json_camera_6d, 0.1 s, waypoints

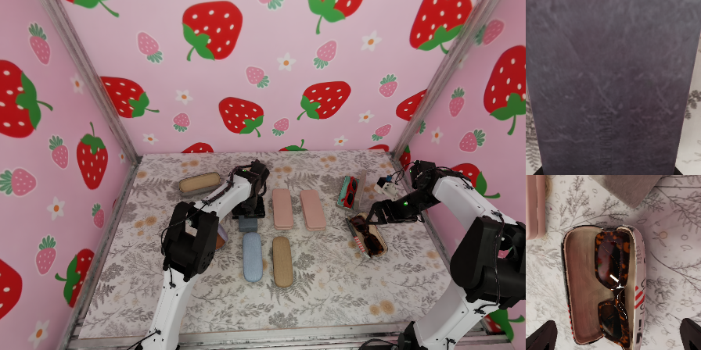R 379 147 814, -37 52 77, 91 4 40, 93. L -55 148 908, -5 54 84, 100 -4 9, 66. Camera 805, 2 -65 -76
{"right": {"position": [0.379, 0.147, 0.814], "rotation": [-0.178, -0.856, 0.486, 0.914, 0.039, 0.405], "gripper": 0.093}, "left": {"position": [-0.055, 0.148, 0.908], "rotation": [-0.077, -0.844, 0.531, 0.996, -0.036, 0.087], "gripper": 0.066}}

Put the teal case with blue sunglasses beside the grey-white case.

{"right": {"position": [0.379, 0.147, 0.814], "rotation": [-0.177, -0.857, 0.484, 0.916, 0.036, 0.399], "gripper": 0.094}, "left": {"position": [-0.052, 0.144, 0.909], "rotation": [-0.058, -0.848, 0.527, 0.998, -0.031, 0.061], "gripper": 0.086}}
